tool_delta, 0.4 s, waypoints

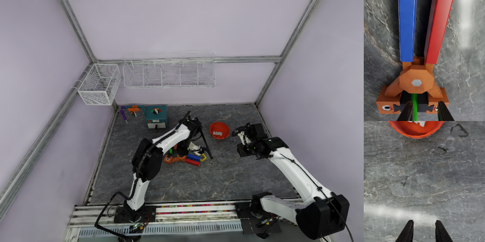R 322 728 380, -9 91 39, 98 0 21, 23. L -3 789 393, -15 99 -4, -17 -7 -98, 29. Camera 873, 0 78 63, 100 0 0

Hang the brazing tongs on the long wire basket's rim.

R500500500500500500501 L505490498508504511499
